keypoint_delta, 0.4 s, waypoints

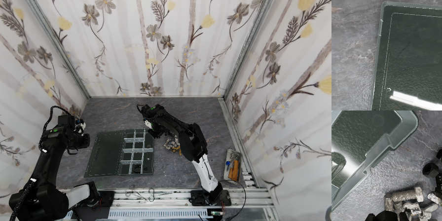R -48 794 454, 5 100 4, 70 -6 71, 21. L -441 725 366, -5 95 32, 99 0 17, 20. Camera 887, 0 77 64, 100 0 0

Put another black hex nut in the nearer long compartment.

R459481393533499509483502489 L500500500495500499504500501
